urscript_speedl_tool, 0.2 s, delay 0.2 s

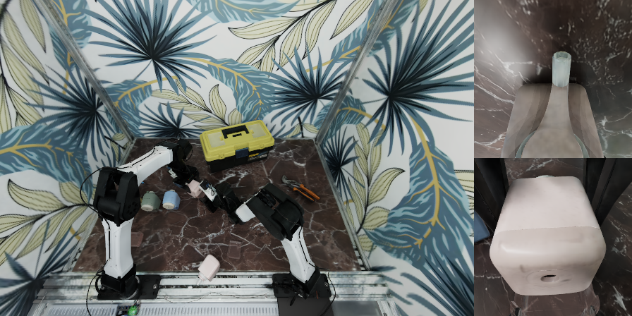R -144 778 391, -75 44 48, 54 0 84, 47. L -197 743 419, 27 95 -13, 50 -2 87, 53. Camera 801, 1 78 62, 100 -1 0

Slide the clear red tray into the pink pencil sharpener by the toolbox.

speedl(in_tool([0.007, -0.003, 0.016, 0.00, 0.00, 0.00]), a=5) # right
rq_move(245) # right
speedl(in_tool([0.000, 0.000, 0.000, 0.00, 0.00, 0.00]), a=5) # left
rq_move(220) # left
